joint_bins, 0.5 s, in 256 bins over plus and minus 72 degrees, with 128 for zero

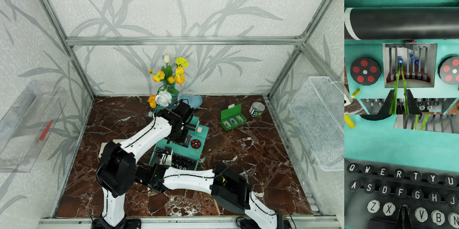R joints 72 135 103 -52 47 82, 261 98 37, 72 -16 -68, -23 -97 0, 0. L joints -36 112 97 -59 -5 -15, 357 56 124, 26 -11 -96, -36 -93 1, 17. Camera -79 74 873, 61 0 -79, 0 -100 0

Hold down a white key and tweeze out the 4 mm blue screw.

128 128 128 128 128 128 0 128 128 147 110 131 131 37
